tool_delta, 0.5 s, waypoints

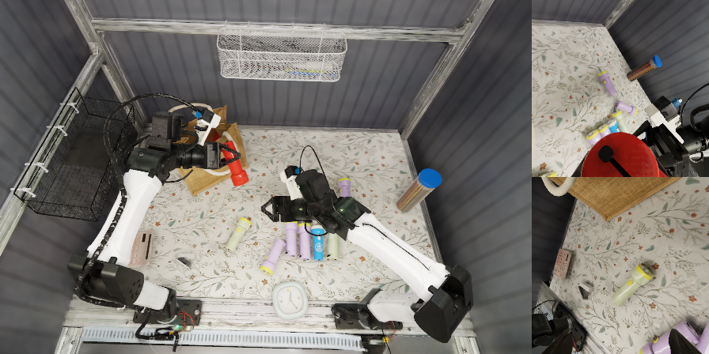R 28 741 352, -66 67 33, 75 58 32, 71. L -88 619 451, 86 41 29, 51 -68 -53, 36. Camera 968, 0 85 53, 100 0 0

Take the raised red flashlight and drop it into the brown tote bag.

R490510541458493529505 L567446442534511522464
